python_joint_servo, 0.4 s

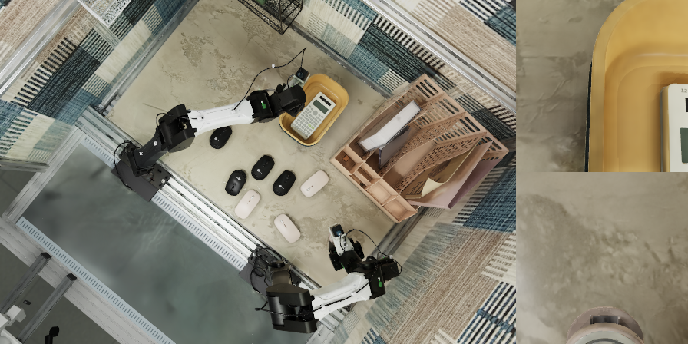R joints -40 86 59 -70 -27 -105, 216 -391 105, 20 41 -89, 89 -45 -1, 35. L joints -33 133 111 -29 -17 -29, 532 17 98, 66 -10 -74, -1 -99 12, 39. Camera 202 -97 1187, 3 5 -100, 62 -79 -2
right.servo_j([-0.701, 1.502, 1.034, -1.223, -0.466, -1.837])
right.gripper.move(0.035)
left.servo_j([-0.580, 2.313, 1.946, -0.499, -0.289, -0.510])
left.gripper.move(0.039)

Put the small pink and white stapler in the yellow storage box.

right.gripper.move(0.020)
left.servo_j([-0.593, 2.275, 2.059, -0.731, -0.286, -0.448])
left.gripper.move(0.053)
